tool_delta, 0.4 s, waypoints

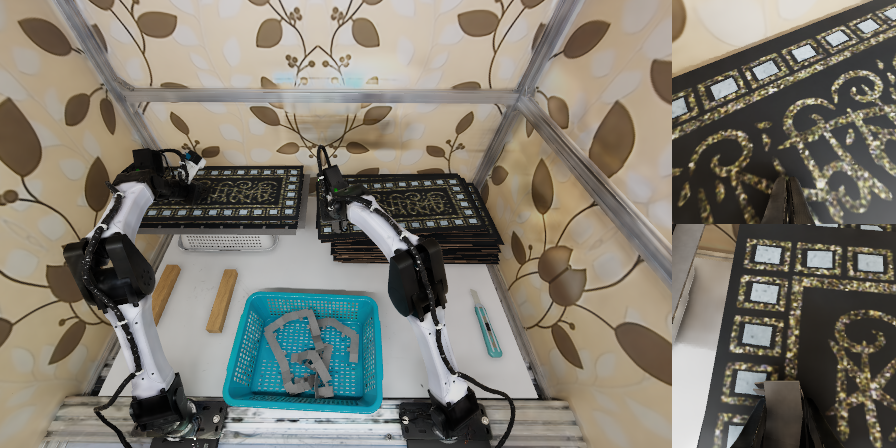R -5 658 589, -10 81 58, 99 0 16, 25. L -415 609 639, 37 68 64, 87 -1 -49, 0. Camera 798, 0 77 64, 100 1 0

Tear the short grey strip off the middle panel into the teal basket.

R510499462501498499475 L487491504502497499500
